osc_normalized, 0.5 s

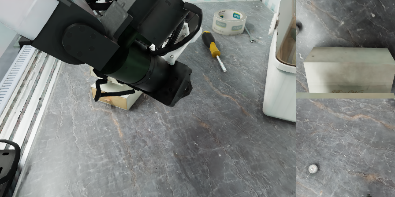R 320 -136 95, 54 49 -68, 68 -73 2, 28. L 216 -11 85, -5 2 -100, 87 -49 -5, 79. Camera 247 -517 388, 4 77 -64, 100 -6 -1

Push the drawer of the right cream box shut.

[-0.020, -0.023, -0.026, -0.011, 0.026, -0.017, 0.38, -0.004, -0.003, -0.003, 0.000, 0.000, 0.000, -0.67]
